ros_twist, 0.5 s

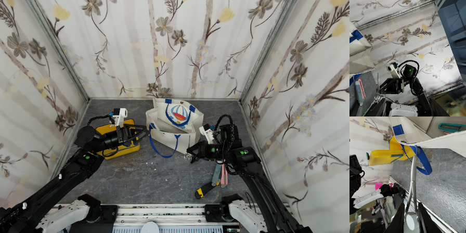R 201 -129 248, 26 82 -51, 17 -56 -81, 20. L 224 57 369, 26 -96 12, -36 2 93, 65. Camera -125 -43 891, 63 -2 -78, -1 -100 2

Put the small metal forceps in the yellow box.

right_twist: {linear: {x: -0.009, y: 0.175, z: 0.144}, angular: {x: 0.65, y: -0.14, z: 0.37}}
right_gripper: {position: 0.000}
left_twist: {linear: {x: 0.000, y: 0.000, z: 0.000}, angular: {x: 0.00, y: 0.00, z: 0.00}}
left_gripper: {position: 0.066}
